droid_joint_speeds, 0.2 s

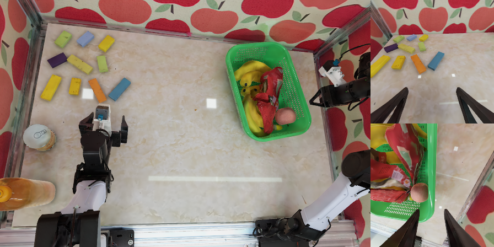R joints -20 128 128 -88 -11 -30, 421 -419 150, 10 16 -98, 17 -97 -14, 44. L joints 0 91 21 42 4 3, 378 287 68, 88 -8 -46, -10 -99 -1, 89. Camera 149 194 849, 26 -19 -95, -5 -98 19

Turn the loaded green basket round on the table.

[0.03, -0.08, -0.73, 0.63, 0.01, 0.07, 0.50, 0.00, 0.00, 0.00, 0.00, 0.00, 0.00, 0.00]
